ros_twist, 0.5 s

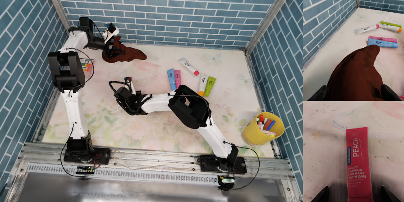R 339 150 14, 76 22 -62, 29 -96 1, 69. L 522 211 177, 29 -85 -43, -94 -33 3, 70. Camera -180 18 830, 51 2 -86, 6 -100 2

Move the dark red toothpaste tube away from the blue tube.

right_twist: {linear: {x: -0.001, y: 0.000, z: 0.006}, angular: {x: -0.01, y: 0.00, z: 0.02}}
right_gripper: {position: 0.010}
left_twist: {linear: {x: 0.000, y: 0.000, z: 0.000}, angular: {x: 0.00, y: 0.00, z: 0.00}}
left_gripper: {position: 0.032}
